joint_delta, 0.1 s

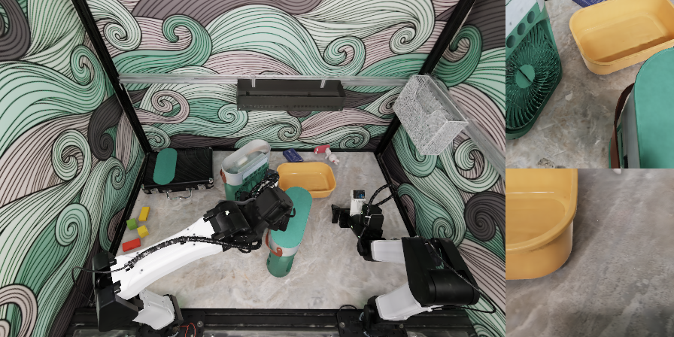R joints 0 90 22 40 -2 0, 381 -302 67, 89 3 -45, 2 -100 -1, 93. L joints -60 83 84 -49 -31 -29, 258 15 283, 73 -26 -63, -34 -94 -1, 93. Camera -120 62 884, 65 0 -76, 0 -100 1

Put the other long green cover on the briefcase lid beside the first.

L441531556467454456501
